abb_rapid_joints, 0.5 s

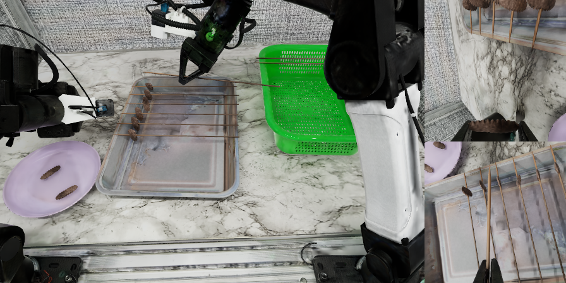R joints 33 123 118 -67 -31 -35, 354 30 168, -7 57 -82, 94 -23 -24, 2. L joints -10 60 29 -8 -7 82, 315 268 120, 78 -3 -62, -62 -2 -78, 43. Camera -124 -39 500, 66 2 -75, 0 -100 -2
T_ROB_R: MoveAbsJ [32.8,123.3,117.8,-67.2,-31.4,-35.1], vmax, fine, tool0;
T_ROB_R: g_MoveTo 1.6;
T_ROB_L: MoveAbsJ [-9.7,60.2,28.7,-7.6,-6.7,82.5], vmax, fine, tool0;
T_ROB_L: g_MoveTo 42.9;

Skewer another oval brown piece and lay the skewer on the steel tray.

T_ROB_R: MoveAbsJ [38.4,127.8,117.1,-59.7,-32.7,-24.6], vmax, fine, tool0;
T_ROB_R: g_MoveTo 0.0;
T_ROB_L: MoveAbsJ [-7.4,69.2,22.7,21.8,5.2,88.5], vmax, fine, tool0;
T_ROB_L: g_MoveTo 42.1;
